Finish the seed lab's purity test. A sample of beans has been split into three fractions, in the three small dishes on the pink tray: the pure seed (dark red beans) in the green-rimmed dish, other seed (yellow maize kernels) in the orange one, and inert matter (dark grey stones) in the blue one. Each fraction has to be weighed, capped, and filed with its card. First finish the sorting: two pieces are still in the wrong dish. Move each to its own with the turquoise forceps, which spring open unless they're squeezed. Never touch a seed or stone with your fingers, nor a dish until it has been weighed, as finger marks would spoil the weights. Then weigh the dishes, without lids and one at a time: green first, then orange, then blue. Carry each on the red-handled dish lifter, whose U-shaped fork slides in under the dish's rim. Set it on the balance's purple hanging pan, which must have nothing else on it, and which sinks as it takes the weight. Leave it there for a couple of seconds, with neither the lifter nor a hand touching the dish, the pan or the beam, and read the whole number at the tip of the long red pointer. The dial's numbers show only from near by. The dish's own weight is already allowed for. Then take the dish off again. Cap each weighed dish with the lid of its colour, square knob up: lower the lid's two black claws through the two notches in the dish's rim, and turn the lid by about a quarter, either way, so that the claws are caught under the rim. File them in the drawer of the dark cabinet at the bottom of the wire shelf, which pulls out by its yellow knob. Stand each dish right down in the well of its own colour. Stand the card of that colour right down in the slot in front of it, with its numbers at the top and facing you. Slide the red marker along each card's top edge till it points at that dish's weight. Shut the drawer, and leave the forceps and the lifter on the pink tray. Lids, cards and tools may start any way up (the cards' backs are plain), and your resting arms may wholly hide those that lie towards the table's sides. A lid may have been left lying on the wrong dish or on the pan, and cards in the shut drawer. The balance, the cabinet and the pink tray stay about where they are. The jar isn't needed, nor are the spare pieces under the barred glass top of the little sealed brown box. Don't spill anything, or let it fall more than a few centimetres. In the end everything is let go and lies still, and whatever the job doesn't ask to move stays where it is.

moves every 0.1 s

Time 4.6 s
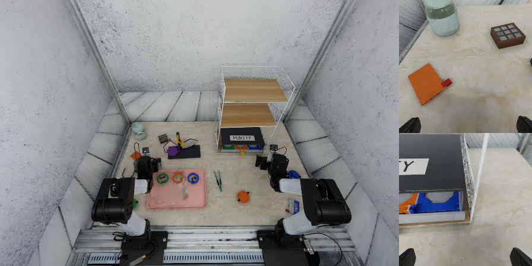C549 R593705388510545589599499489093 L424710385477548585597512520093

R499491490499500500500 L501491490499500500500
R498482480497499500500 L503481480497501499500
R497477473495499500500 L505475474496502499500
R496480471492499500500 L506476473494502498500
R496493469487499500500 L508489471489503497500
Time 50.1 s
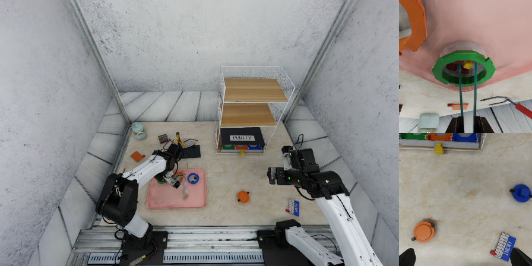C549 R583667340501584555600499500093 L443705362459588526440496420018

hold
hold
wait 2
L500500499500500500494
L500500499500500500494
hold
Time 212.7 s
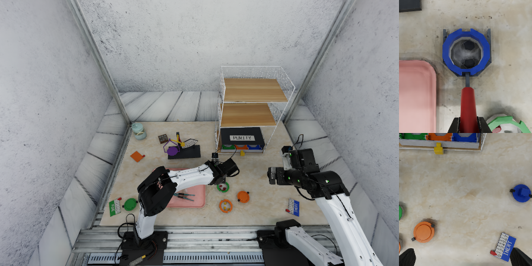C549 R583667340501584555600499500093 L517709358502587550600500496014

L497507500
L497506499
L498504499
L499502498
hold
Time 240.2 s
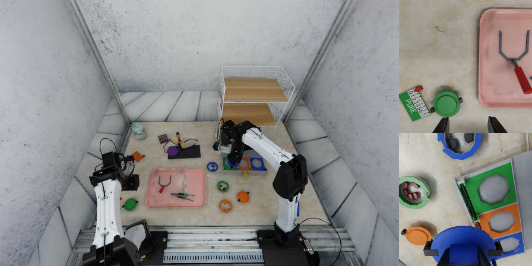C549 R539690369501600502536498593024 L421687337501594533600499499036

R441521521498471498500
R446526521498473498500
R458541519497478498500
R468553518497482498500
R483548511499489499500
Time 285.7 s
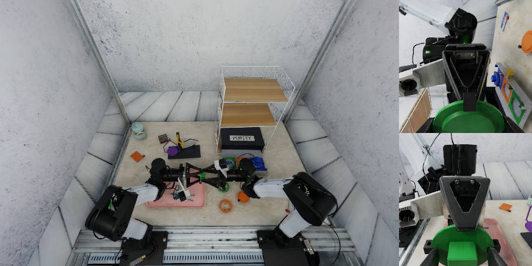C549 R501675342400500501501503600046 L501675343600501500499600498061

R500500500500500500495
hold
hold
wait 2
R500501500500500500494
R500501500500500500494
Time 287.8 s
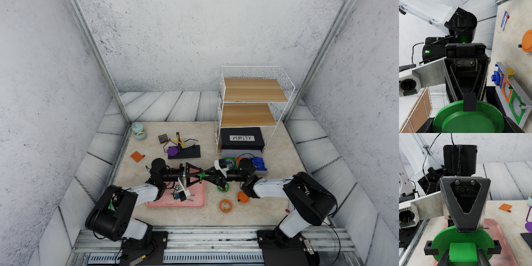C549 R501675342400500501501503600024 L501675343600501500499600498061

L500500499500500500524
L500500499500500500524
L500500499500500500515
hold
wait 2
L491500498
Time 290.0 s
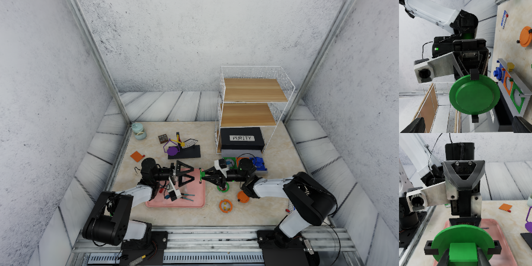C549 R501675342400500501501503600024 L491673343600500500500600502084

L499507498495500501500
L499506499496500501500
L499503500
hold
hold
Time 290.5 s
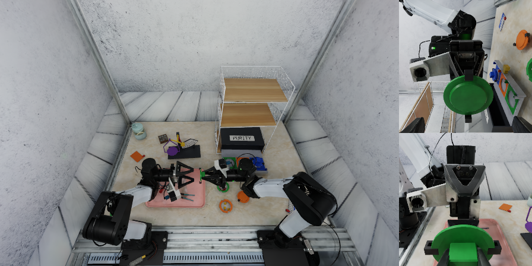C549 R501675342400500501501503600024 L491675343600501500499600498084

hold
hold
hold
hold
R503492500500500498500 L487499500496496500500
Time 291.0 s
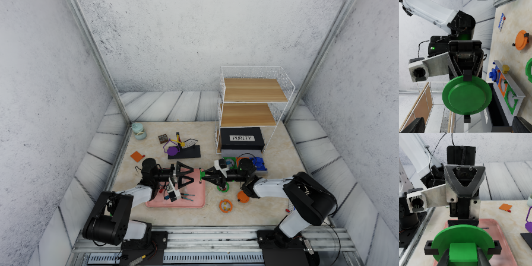C549 R501675342400501501501503600024 L491675343600501500499600498084

R505485501499500496500 L473499500490491500500
R510486502499500493500 L470499498485488501500
R512488502499500491500 L475500496481489500500
R514502503497500488500 L481503496478490500500
R514512500495499486500 L483508497476489500500
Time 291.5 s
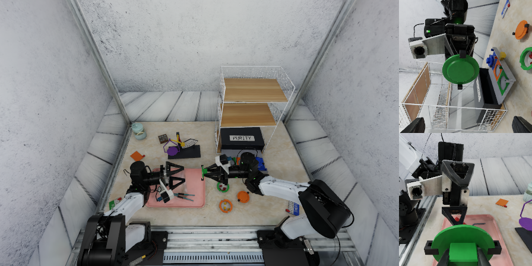C549 R504671344400509503503505600024 L480674343599503516500599485084

R513516499494498485500 L483508498475488500500
R513514497495498485500 L484508499475487500500
R513511497496498485500 L483509501475486499500
R513510496496499485500 L483507502475485499500
R514511496496499484500 L482505502475483499500
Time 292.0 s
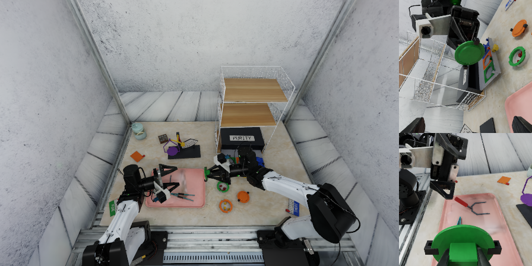C549 R507677345404528501504510599024 L473676342595508531505592460084

R515512497496500483500 L482503502474482499500
R516513498495501481500 L480501503473480499500
R516514498495502480500 L479502503470479499500
R518516497494502478500 L477504502467476498500
R519520497493503475500 L475505500465473497500
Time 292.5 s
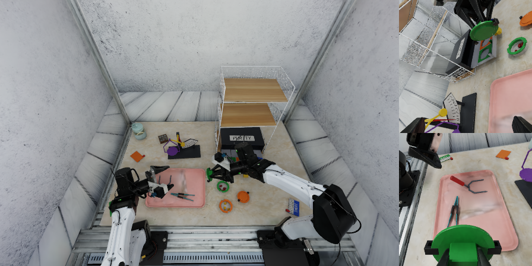C549 R511680346413549502510513599024 L464676342584520551519577439084

R521524496492503471500 L471507499461468496500
R522528496491504468500 L467507498457464495500
R526531495490506463500 L461507497452457494500
R529534494489508458500 L455509495449451493500
R535538495490511452500 L451512493448446493500
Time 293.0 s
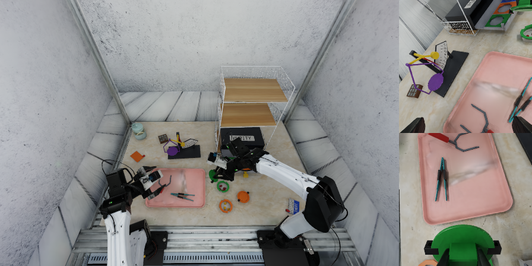C549 R516688348439579503523514596024 L451676342556548568556539427084

R541541496490513447500 L448514492448443493500
R547550496492516444500 L442517491447439495500
R552556497493518443500 L436517489448436497500
R544547497497514460500 L433525487453439500500
R533532498501510478500 L432534485458442503500
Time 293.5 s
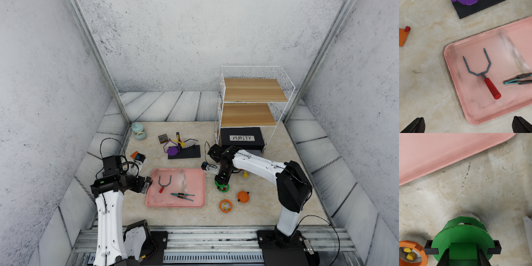C549 R526708349494600501541501591024 L431682340516586548596498471084

R521512498503506491500 L452526486472459504500
R512503497502503496500 L471511491486475505500
R507496499 L485495497497488506500
R506494498 L491491500501494505500
R506495496 L493491502502496504500
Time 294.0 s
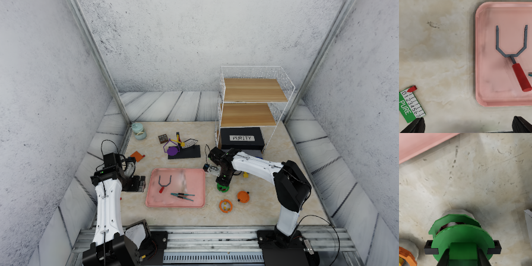C549 R528711350499600504544497590024 L422690336503595530600497498084

R506495495 L495491503503497503500
R505495495 L496492503503498502500
R505497495 L498495503
R505499495 L499498502
R504501496
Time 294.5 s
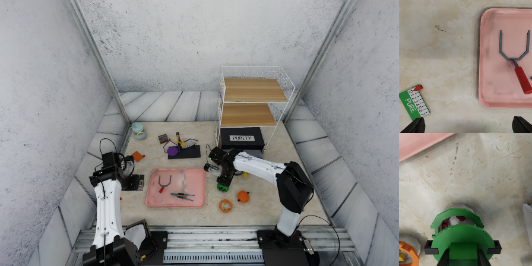C549 R529710349499600504544497590024 L421687337501594533600499500084

R502501497
hold
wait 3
R498503500500501500500
R496505499499501500500
R496506499
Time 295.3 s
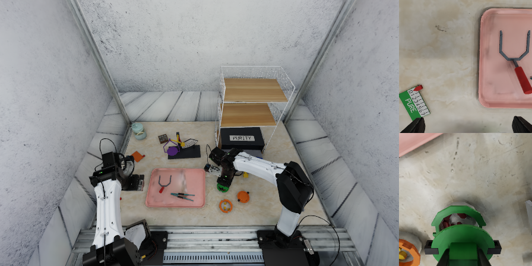C549 R530710348499600503545497589024 L421687337500594533600500500084

R496509499498501499500
R495512499
R495511500
R496511500
R496509501
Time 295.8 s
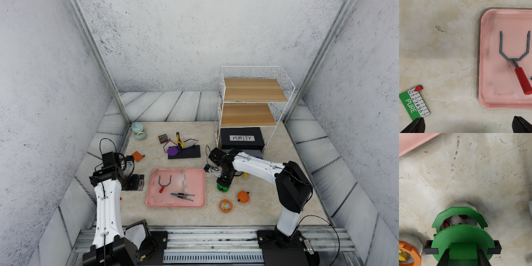C549 R530711348500600503546498589024 L421687337500594533600500500084

R496508501
R496508501
R496508501
R496507501
R496504501
R497501501
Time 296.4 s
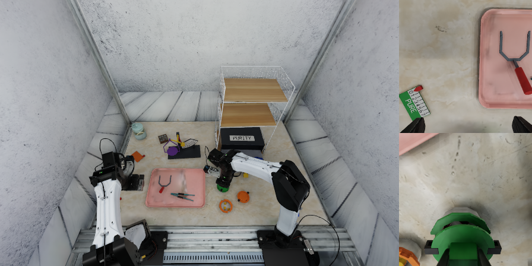C549 R529713348501600502546498589024 L421687337500594533600500500084

R498499501
hold
hold
hold
R498499499
R498499499
R498499499
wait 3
R500503500499501500500
R501506499498501499500
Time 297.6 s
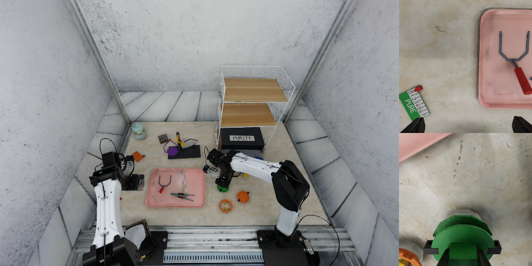C549 R528713348500600502546498589024 L421687337501594533600499500084

R501506499
R502507499498500498500
R502507499
R502506499499500498500
R501504500
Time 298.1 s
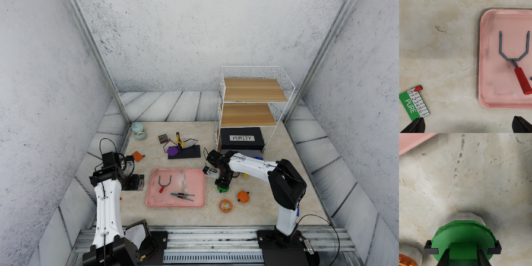C549 R528716348502600499546500589024 L421687337501594533600499500084

R501502500
R502502500
R502502499
R502501499
R502501499
R502501499
R502501499
R502501499
R502501499
R502501499
R502501499
R501501499
R501501499499500500519
R501501499499500500519
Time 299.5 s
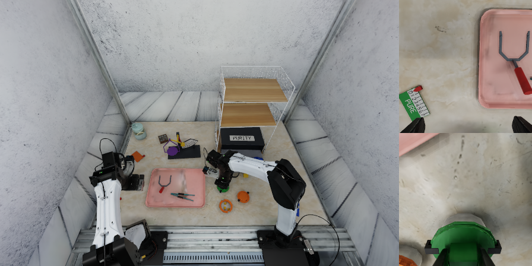C549 R528716348503600499546500589035 L421687337501594533600499500084

R501501499499500500513
hold
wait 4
R501492499
R501484499
R500472500501505500540
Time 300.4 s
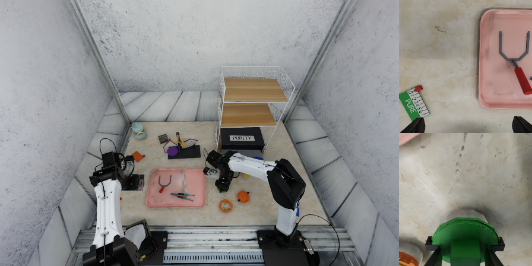C549 R529716347505600497547500588052 L421687337501594533600499500084

R497460503504510502540
R496458504509528504527
R498460502513545504507
R498476500515558506500
R498492501516564508500
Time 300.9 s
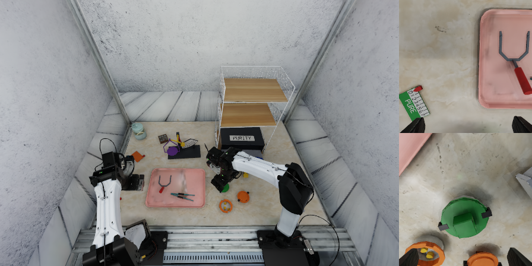C549 R529706346503600505578495563087 L421687337501594533600499500084

R499509503516566510500
R496516508517565512500
R491507513516548512500
R488497516514530510500
R487488517512516509500
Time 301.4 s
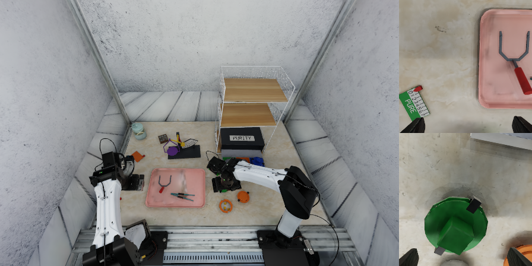C549 R531713344505599513599494509087 L421687337501594533600499500084

R490487514509509507500
R493487511508505505500
R494488509507503504500
R495489508506501504500
R496493505504500502500
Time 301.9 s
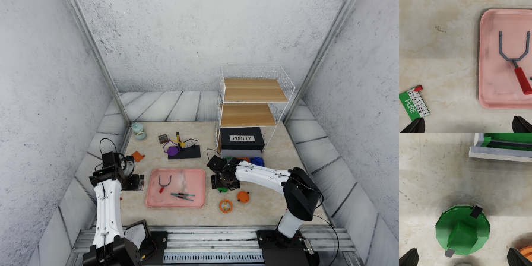C549 R529710347501598519600499502087 L421687337501594533600499500084

R498497503
hold
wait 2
R499507502
R499513503
R500517503
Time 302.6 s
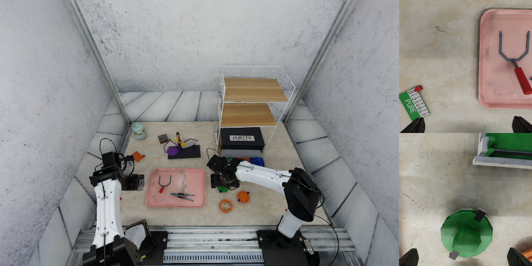C549 R528710348499598522600500502087 L421687337501594533600499500084

R502521502
R504521500498499498500
R503519500498499498500
R503518499498499498500
R503519499498499498500
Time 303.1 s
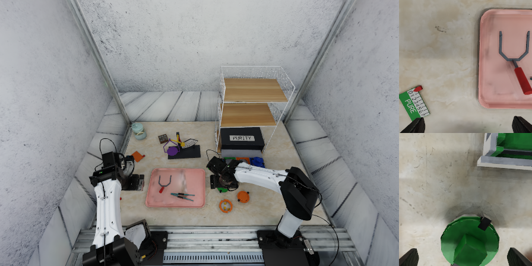C549 R527714349498597523600501502087 L421687337501594533600499500084

R505519498497499497500
R505518498497499497500
R505515498497499498500
R505513498497499498500
R505511497497499498495
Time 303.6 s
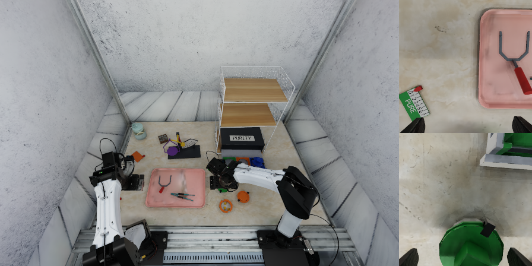C549 R527716349498597523600501503087 L421687337501594533600499500084

R505511497497499498495
R505511497497499497494
R506511497497499497494
R505509497497500498495
R504506498
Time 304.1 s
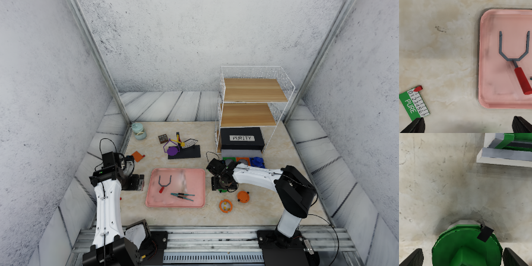C549 R528718348500598521600499503078 L421687337501594533600499500084

R501502499
hold
hold
R499500499500500500495
R500500499500500500495
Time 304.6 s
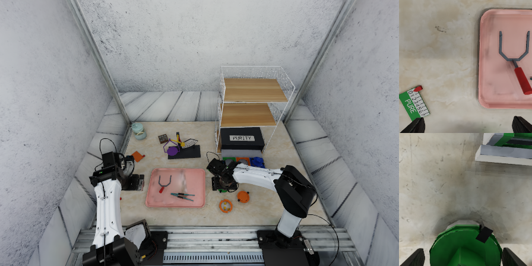C549 R528719348500598520600499503075 L421687337501594533600499500084

R500500500500500500494
R500500500500500500494
R499500500500500500494
R499500500500500500494
R500500500500500500494
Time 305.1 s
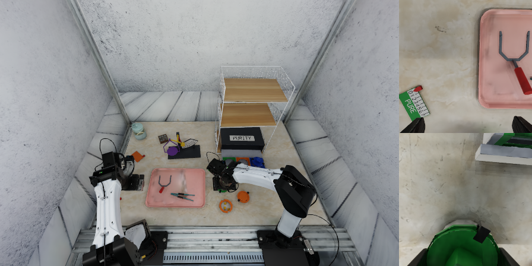C549 R528719348500598520600499503065 L421687337501594533600499500084

R500500500500500500494
R499499500500500500495
R500499500500500500495
R500499500500500500507
hold
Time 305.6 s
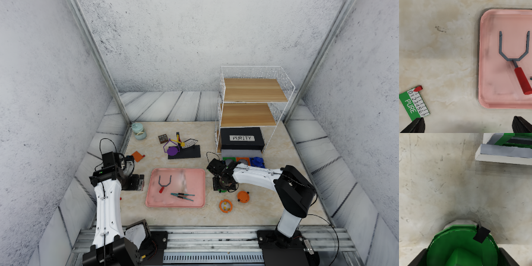C549 R528719348500598520600499503065 L421687337501594533600499500084

hold
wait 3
R500495500500500500490 L516489502502500500493
R500490500 L532479504505500500493
R497477505500497499490 L544479505509499501486
R494463510501494499490 L544484504512495501486
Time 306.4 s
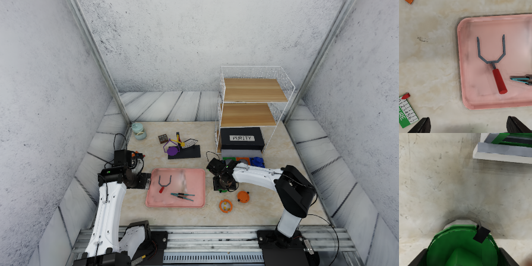C549 R528716348501598519600498504065 L434683338504592538600499491070

R488456524501485498490 L539494503513491500486
R488457532501477495490 L535502506513489500490
R492466538499469492490 L532505509514487500495
R495474537498463489490 L531502513517487499500
R501478537498461488490 L532501515520486499500
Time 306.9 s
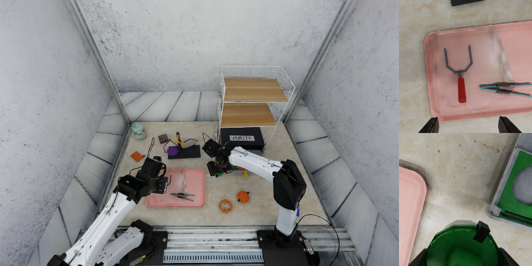C549 R521701364499597523594494532064 L453685337505587550599502487057

R503478537498460488490 L534499517522486498500
R516481530498462489490 L541499519526486497500
R527486523498465490490 L546499521529486496500
R525493509497475493490 L553501523532486496500
R514495502498484496490 L556498524535486495500
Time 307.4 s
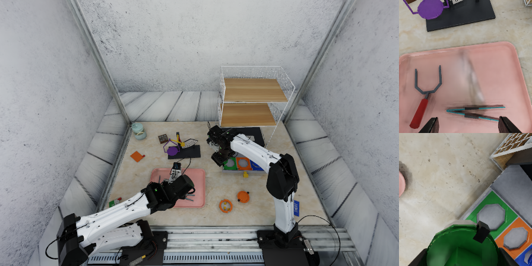C549 R529697376502598520575485564064 L475690340504572570599507487057

R502494499500490499490 L555493524537487492500
R497494498501493500490 L553491523536488491500
R497494498501496501490 L548486522534490490500
R496494498 L546487519532491491500
R497494499 L543485517529493491500
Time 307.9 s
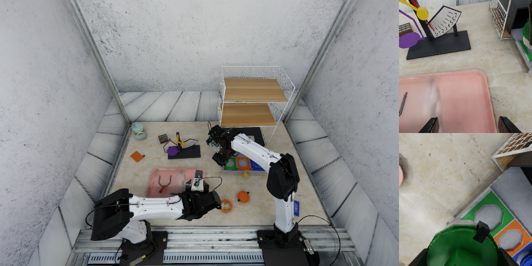C549 R529697376502598520571484569064 L497696345501546589599510493057

R498494499 L543483515527494491500
R499494500 L541480513524495491500
R500494500 L539480511522495492500
R500494500 L534482509520495493500
R500495500 L531485509518496495500
